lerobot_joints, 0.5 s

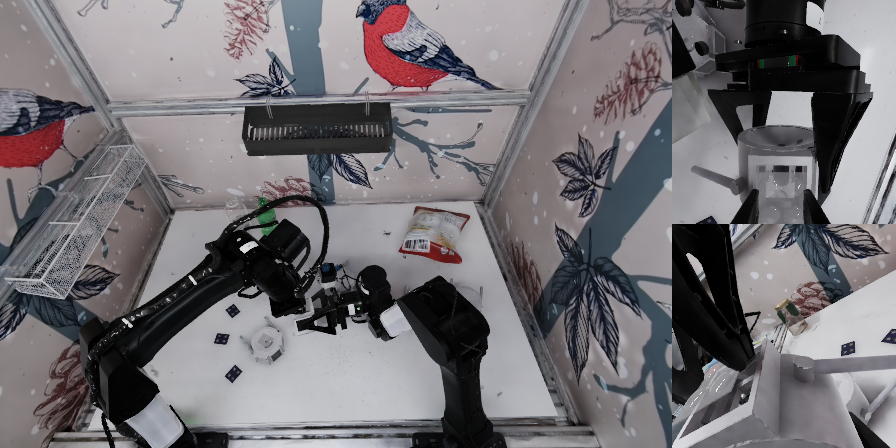R joints 31 116 45 68 -74 32, 256 34 145, -26 97 -1, 78 20 -59, 78. L joints -41 98 96 -73 10 32, 256 42 205, 7 -29 -95, -96 -27 1, 28. Camera -97 -62 895, 65 2 -76, 0 -100 -3
{"right_j1.pos": 31.3, "right_j2.pos": 116.2, "right_j3.pos": 44.8, "right_j4.pos": 68.3, "right_j5.pos": -73.9, "right_j6.pos": 32.5, "right_grip.pos": 81, "left_j1.pos": -40.8, "left_j2.pos": 98.4, "left_j3.pos": 96.0, "left_j4.pos": -72.7, "left_j5.pos": 10.2, "left_j6.pos": 32.0, "left_grip.pos": 29}

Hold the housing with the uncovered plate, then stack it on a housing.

{"right_j1.pos": 31.3, "right_j2.pos": 116.2, "right_j3.pos": 44.8, "right_j4.pos": 68.3, "right_j5.pos": -73.9, "right_j6.pos": 32.5, "right_grip.pos": 69, "left_j1.pos": -40.8, "left_j2.pos": 98.3, "left_j3.pos": 96.0, "left_j4.pos": -72.7, "left_j5.pos": 10.2, "left_j6.pos": 32.0, "left_grip.pos": 43}
